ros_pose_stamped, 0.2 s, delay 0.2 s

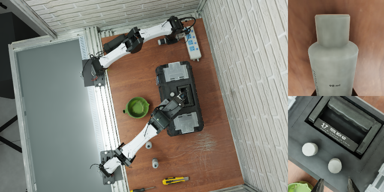R 415 11 228, 37 29 -88, 60 -80 0, 33. L 481 460 18, -3 10 -99, 13 -99 -10, 34. Camera 260 -65 1332, 1 13 -99, 99 -12 -1
right_pose: {position: {x: 0.4151, y: 0.0105, z: 0.2275}, orientation: {x: -0.919, y: -0.309, z: -0.230, w: 0.078}}
right_gripper: {position: 0.0333}
left_pose: {position: {x: 0.4814, y: 0.4598, z: 0.0181}, orientation: {x: -0.996, y: -0.066, z: 0.013, w: 0.050}}
left_gripper: {position: 0.0342}

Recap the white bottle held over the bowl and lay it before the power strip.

right_gripper: {position: 0.0334}
left_pose: {position: {x: 0.4828, y: 0.4600, z: 0.0183}, orientation: {x: -0.996, y: -0.066, z: 0.013, w: 0.050}}
left_gripper: {position: 0.0459}
